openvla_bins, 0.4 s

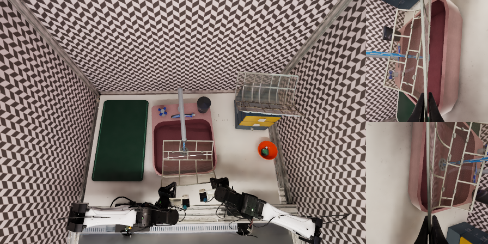R 144 287 929, -42 -22 88, -15 -94 -31, 2. L -44 311 942, 40 -53 75, 13 84 53, 5. Camera 1150, 0 -35 -94

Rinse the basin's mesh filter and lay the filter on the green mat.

90 125 129 129 123 113 0 92 137 125 127 121 112 0
